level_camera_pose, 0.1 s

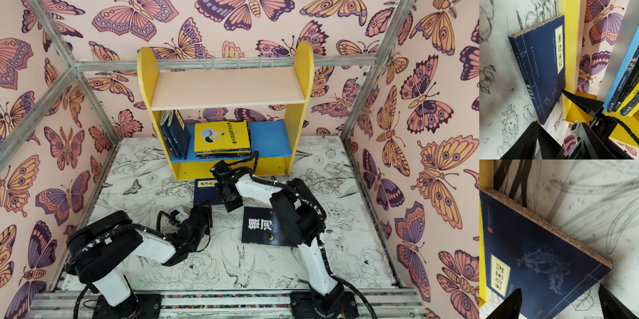R -66 854 507, -20 92 34, 45 40 -80, 76. L -130 814 443, 20 37 91, 2 -93 37, 45. Camera 882, -1 77 64, 100 1 0
R484714377480592534545540420076 L468703361520537591502407537045

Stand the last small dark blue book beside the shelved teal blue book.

R484715377481592534544539419075 L469706360521534591496407536045
